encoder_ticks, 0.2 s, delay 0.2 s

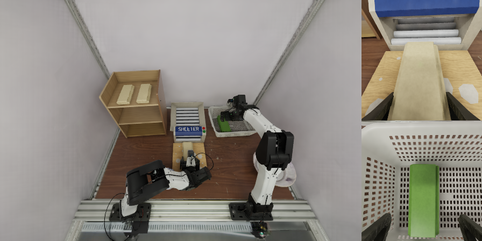R joints 1 119 104 -42 0 -1, 532 -290 130, 51 2 -86, 4 -100 0, 90. L joints -70 115 54 3 -60 -51, 275 -2 37, 90 7 -43, 5 -100 -7, 71. Camera -42 39 795, 64 1 -77, 0 -100 -1
2059,3407,3226,1566,2043,2036,90,1255,3358,2664,2078,1360,1472,71

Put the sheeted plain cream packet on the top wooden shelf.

2059,3407,3226,1566,2043,2036,90,1251,3336,2685,2063,1333,1458,64
